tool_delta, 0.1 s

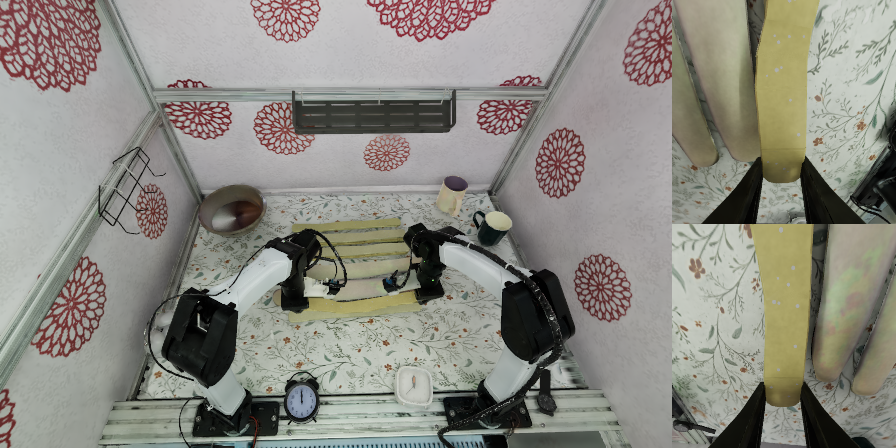R 242 819 408, 0 100 -5, -10 5 99, 35. L -104 808 376, 2 100 -1, 10 -1 -99, 35. Camera 892, 0 77 63, 100 0 0

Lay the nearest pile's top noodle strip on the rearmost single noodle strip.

R496500487496499501490 L492502497499497501489
